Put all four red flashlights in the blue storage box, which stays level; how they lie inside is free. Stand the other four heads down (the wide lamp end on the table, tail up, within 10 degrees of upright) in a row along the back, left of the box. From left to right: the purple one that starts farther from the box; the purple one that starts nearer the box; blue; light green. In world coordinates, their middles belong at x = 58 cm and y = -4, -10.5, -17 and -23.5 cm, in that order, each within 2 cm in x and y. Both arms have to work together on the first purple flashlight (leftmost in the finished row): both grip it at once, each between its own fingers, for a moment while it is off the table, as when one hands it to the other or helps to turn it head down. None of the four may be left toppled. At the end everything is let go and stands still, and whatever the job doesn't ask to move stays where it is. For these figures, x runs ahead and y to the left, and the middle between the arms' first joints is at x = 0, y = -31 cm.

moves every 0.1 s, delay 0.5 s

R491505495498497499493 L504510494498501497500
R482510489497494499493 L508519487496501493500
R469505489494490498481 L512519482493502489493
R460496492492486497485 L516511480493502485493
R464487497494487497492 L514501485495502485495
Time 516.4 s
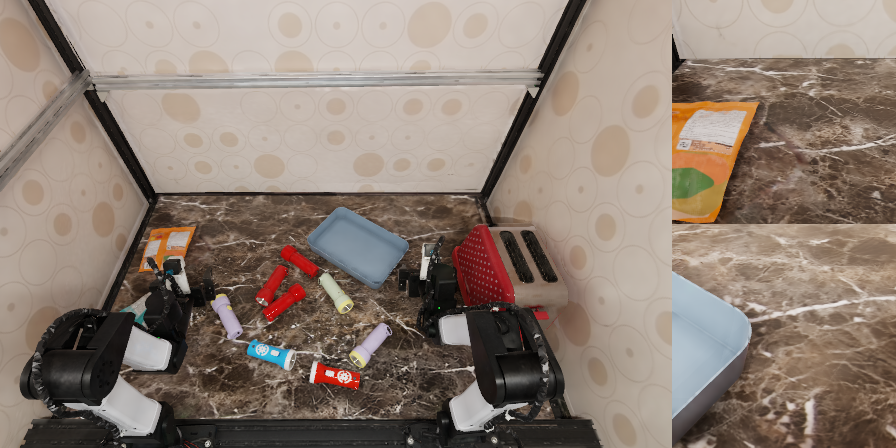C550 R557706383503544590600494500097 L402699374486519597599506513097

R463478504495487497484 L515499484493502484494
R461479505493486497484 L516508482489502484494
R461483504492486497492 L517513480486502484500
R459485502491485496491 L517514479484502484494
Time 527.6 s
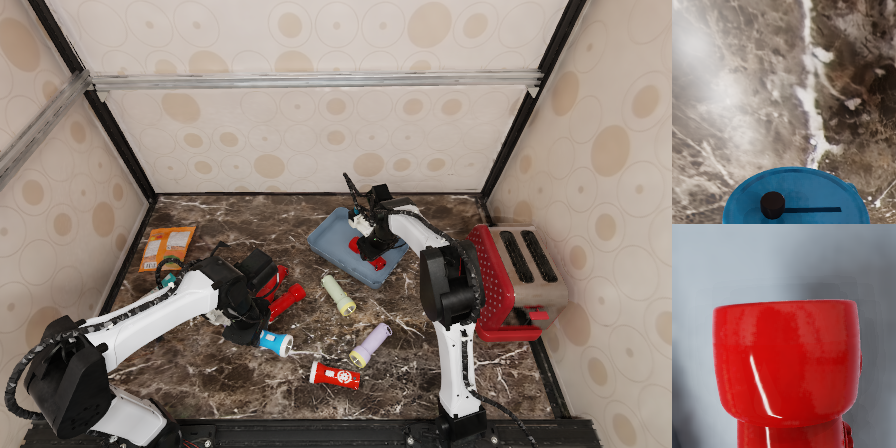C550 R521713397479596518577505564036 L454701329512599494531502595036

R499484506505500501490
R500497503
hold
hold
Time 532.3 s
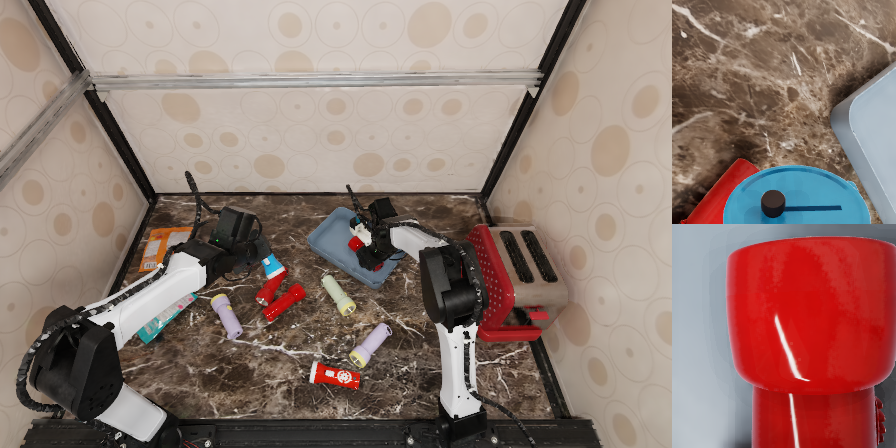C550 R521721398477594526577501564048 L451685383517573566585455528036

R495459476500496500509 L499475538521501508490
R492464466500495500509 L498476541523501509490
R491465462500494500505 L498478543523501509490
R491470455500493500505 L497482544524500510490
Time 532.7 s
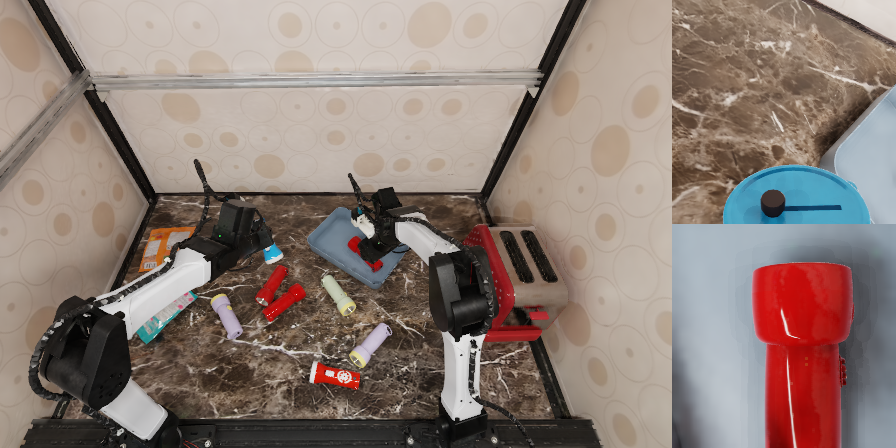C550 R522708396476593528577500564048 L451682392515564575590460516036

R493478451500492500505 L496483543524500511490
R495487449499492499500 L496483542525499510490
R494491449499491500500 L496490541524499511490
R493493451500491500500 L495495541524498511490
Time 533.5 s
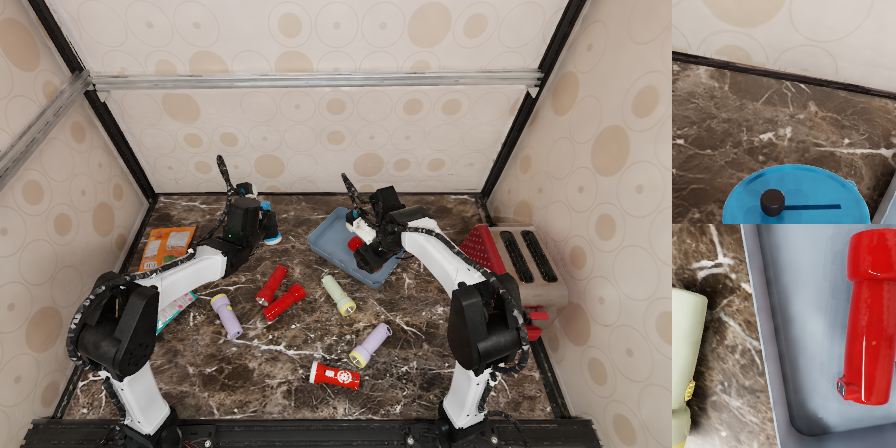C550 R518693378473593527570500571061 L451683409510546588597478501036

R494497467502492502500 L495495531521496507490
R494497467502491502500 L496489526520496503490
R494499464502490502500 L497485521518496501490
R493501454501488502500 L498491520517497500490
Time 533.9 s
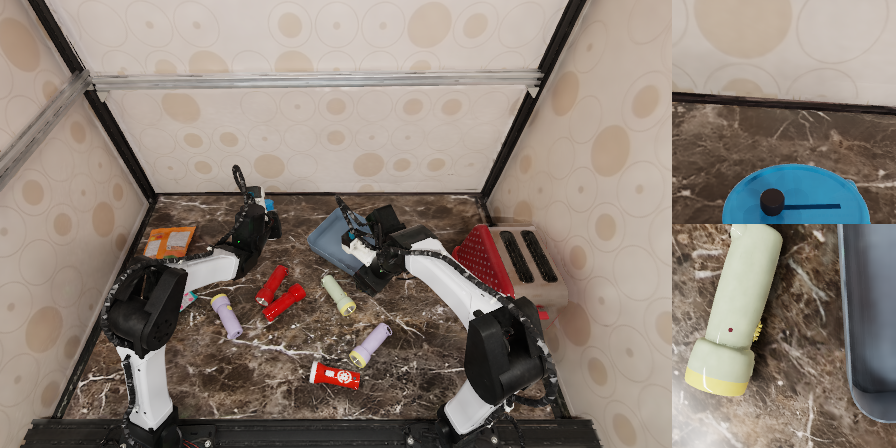C550 R517694362472593523563500577061 L450692419505536593600490498036

R495498465501490502500 L497494516514497499490
R495497465501489502500 L496492511511497499490
R495500461500488502500 L496484509511497498490
R496503451499486501500 L496484509510498498490
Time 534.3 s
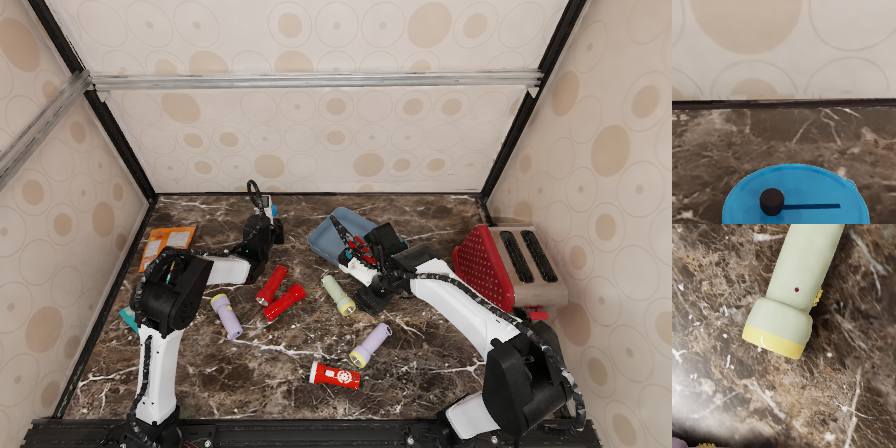C550 R515694351471593521557500582061 L449703425502529596600500498036

R497500462499489501500 L496484508509498498490
R497500464499488501500 L496486508509498498490
R498502465499488501500 L497487507507498499490
R499503462498487500500 L498488505506499499490
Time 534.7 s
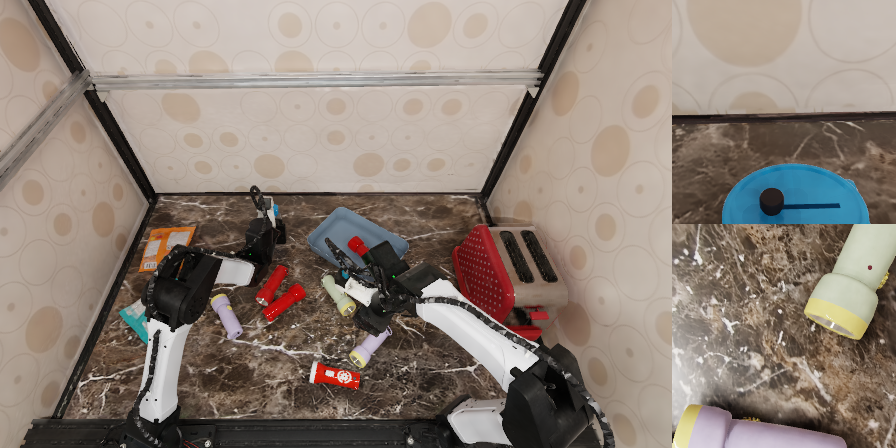C550 R514695340468593519548499588061 L450705427501523597600502499036

R498501465498488500500 L500490502504499499490
R500500475498491500500 L500494501503500499490
R501501478498492500500 L500497500
R502501479498493500500
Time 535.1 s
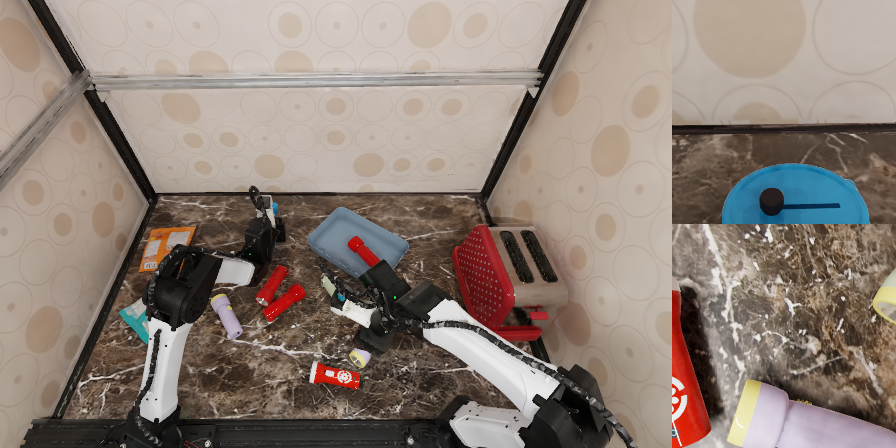C550 R512696330465592516537498593061 L449703429500520598600501500036

R501500479498493500500
R501500480498493500500 L501502500
R501501482498493500500 L501503500
R502501482498494500500 L501502500
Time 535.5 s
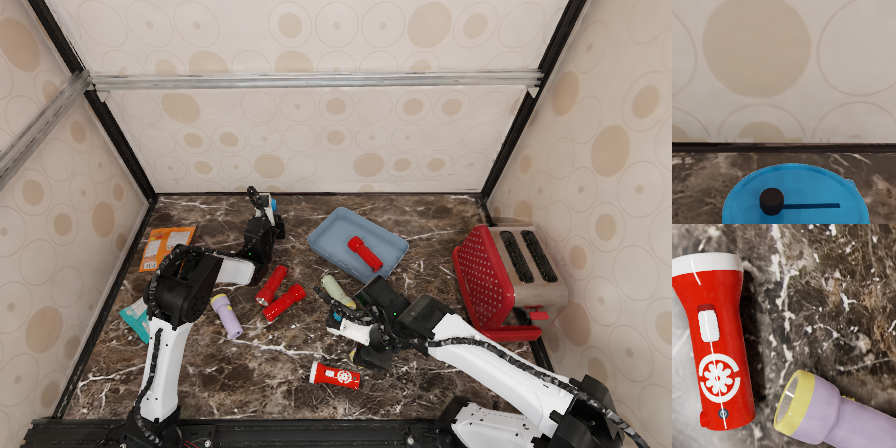C550 R511696322464592512527498596061 L449701430499515599600500501036

R502501482498494500500 L501502500
R502500484498495500500 L501502500
R502500487498496500500 L501502500
R503501490498497500500 L501502500
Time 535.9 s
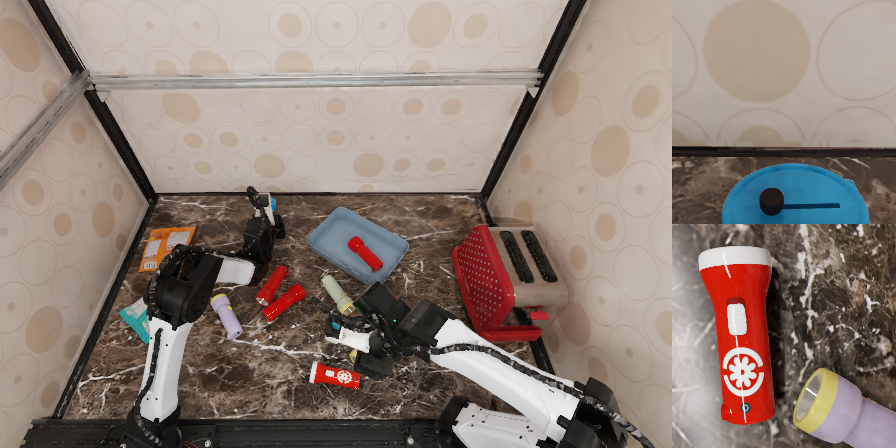C550 R510696318463592510522498598061 L449700430499514599600500501036

R504501491 L501502500
R504501491 L500502500
R503500491 L500503499
R502499493 L500502499
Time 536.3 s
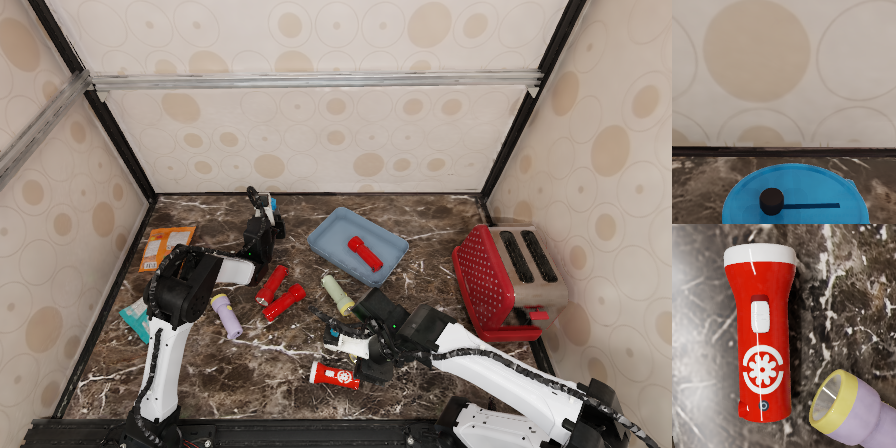C550 R509696315463592509517498598061 L449700430499514599600500501036

R501500495
R501501497
hold
hold
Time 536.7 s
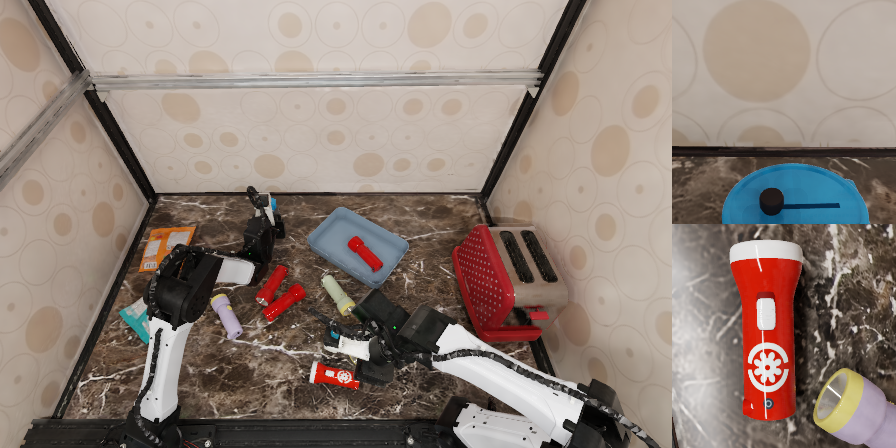C550 R510696314463592508516498599061 L449700430499515599600500501036

hold
hold
R491506507501500498500 L500503500
R482513514502499495500 L500504500
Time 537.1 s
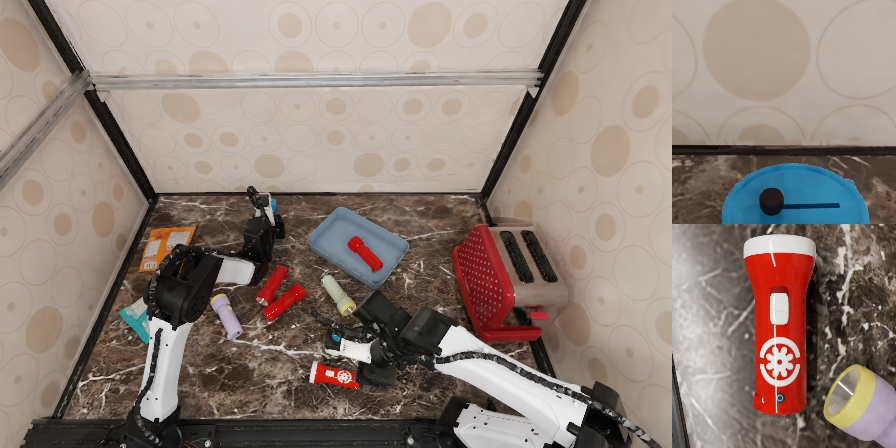C550 R510696313462592506515500599061 L449701430499515599600500501036

R471520516505500492500 L500506500
R462520518509502491500 L500507500
R456514520512503493500 L500506500
R461517521513506497500 L500504500
R470525520511508499500 L500501500
R479528516509508500500 L500499500
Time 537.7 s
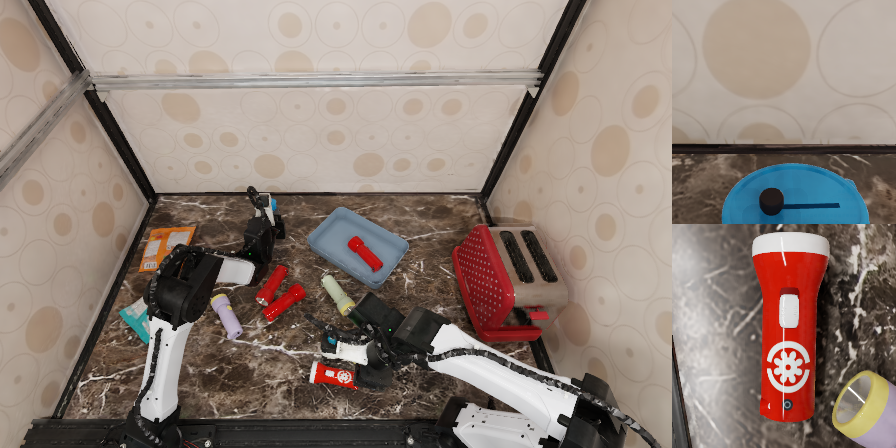C550 R508700312467594503512501599061 L449701430499515599600501501036

R489530512507507500500 L500497500
R495529509506506501500 L500497500
R498521508505505502500 L500497500502500499514
R499515508505504502500 L500497500502500499514
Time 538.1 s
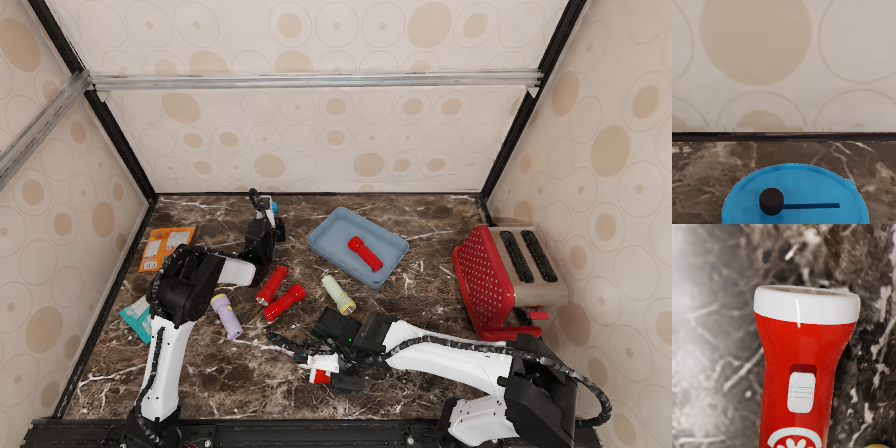C550 R498709313477597507508495600061 L449704430499517598600501501036

R496508509504503502500 L500498500502500499511
R496504508504503501500
R497502508503503500500 L500504499
R498503507503503500500 L500506499
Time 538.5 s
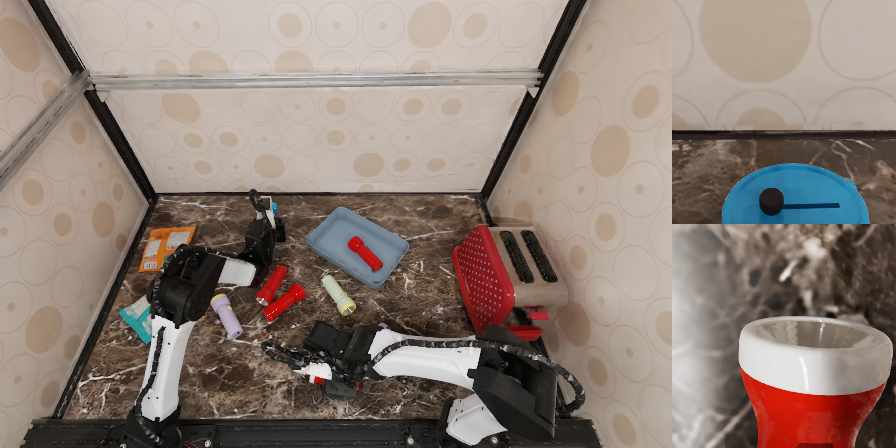C550 R496718313478597510511492599061 L449705430499517599600501501036

R499503507503503499500 L499506499
R499503507503503499492 L500502496
R500503506502503499492 L500497493
R500501504502502500489 L500487483
